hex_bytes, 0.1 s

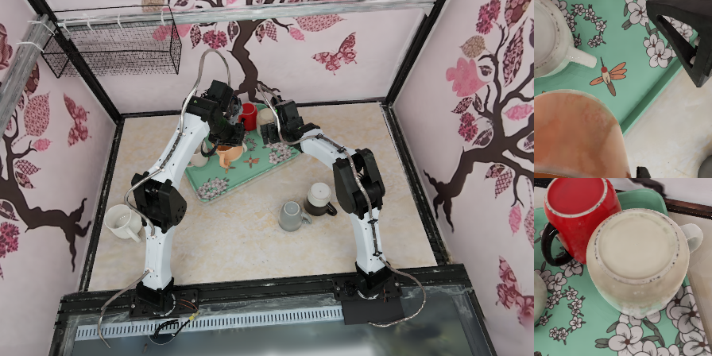R 12 840 680, -33 68 66, 93 10 36, 92. L -111 768 568, 29 92 25, 93 -21 -29, 9. Camera 956, -2 87 49, 100 2 0

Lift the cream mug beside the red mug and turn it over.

7EE8047F38087F18060167D57E987C8167B880DFE6
